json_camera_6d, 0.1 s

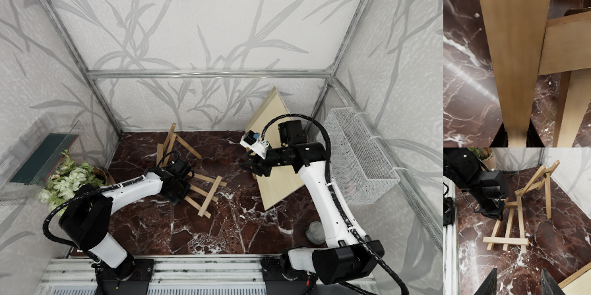R 82 49 681, -77 15 63, 35 -72 60, 45. L -169 218 881, 14 46 88, 59 -75 30, 18. Camera 880, 0 -64 -77
{"right": {"position": [0.082, 0.049, 0.681], "rotation": [-0.541, -0.678, -0.497, 0.349, -0.719, 0.601], "gripper": 0.045}, "left": {"position": [-0.169, 0.218, 0.881], "rotation": [-0.794, -0.478, 0.376, 0.593, -0.746, 0.302], "gripper": 0.018}}

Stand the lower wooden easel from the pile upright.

{"right": {"position": [0.082, 0.049, 0.681], "rotation": [-0.542, -0.679, -0.496, 0.349, -0.718, 0.602], "gripper": 0.046}, "left": {"position": [-0.155, 0.173, 0.866], "rotation": [-0.650, -0.669, 0.362, 0.717, -0.697, 0.000], "gripper": 0.004}}
